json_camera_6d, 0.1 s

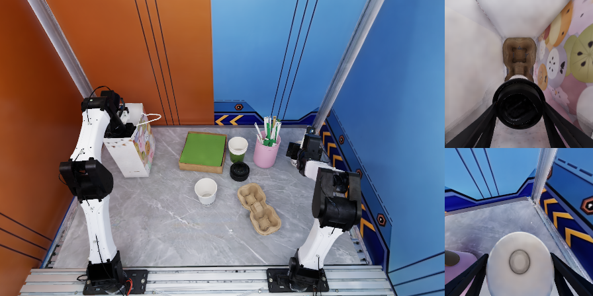R 364 5 987, 24 -25 94, 96 21 -19, 93. L -403 -32 917, -1 44 90, 100 -3 3, 68. Camera 858, 0 -65 -76
{"right": {"position": [0.364, 0.005, 0.987], "rotation": [0.149, -0.944, -0.293, 0.960, 0.209, -0.186], "gripper": 0.093}, "left": {"position": [-0.403, -0.032, 0.917], "rotation": [-0.038, -0.899, 0.436, 0.999, -0.029, 0.027], "gripper": 0.068}}

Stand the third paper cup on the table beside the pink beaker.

{"right": {"position": [0.365, 0.001, 0.987], "rotation": [0.146, -0.944, -0.297, 0.964, 0.203, -0.173], "gripper": 0.094}, "left": {"position": [-0.402, -0.010, 0.938], "rotation": [-0.039, -0.863, 0.504, 0.999, -0.028, 0.028], "gripper": 0.064}}
